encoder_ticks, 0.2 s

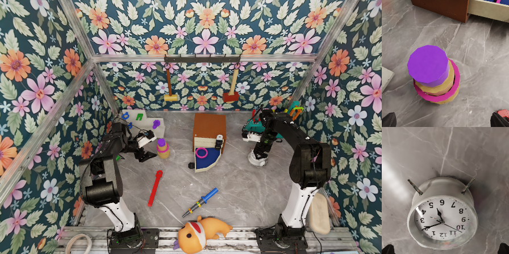R joints 3 114 95 -69 0 -57, 383 -292 88, 0 0 -100, 87 -50 0, 92. L joints 14 101 68 -40 48 75, 383 273 113, 35 -66 -66, -91 -39 -9, 86. Camera -119 66 889, 64 1 -77, 0 -100 -1
2078,3347,3123,1260,2049,1397,92,2207,3195,2826,1592,2590,2898,86

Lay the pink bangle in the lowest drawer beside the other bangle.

2078,3347,3123,1260,2049,1397,93,2192,3233,2876,1540,2573,2874,87
